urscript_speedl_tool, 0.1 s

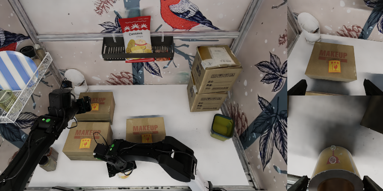R -114 858 249, 0 100 2, 95 -1 32, 80. L -311 605 487, -1 52 85, 99 -11 8, 82. Camera 909, -1 76 65, 100 1 0

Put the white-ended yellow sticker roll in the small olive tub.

speedl(in_tool([-0.005, -0.003, -0.007, 0.00, 0.00, 0.00]), a=5) # right
rq_move(96) # right
speedl(in_tool([0.000, 0.000, 0.000, 0.00, 0.00, 0.00]), a=5) # left
rq_move(26) # left
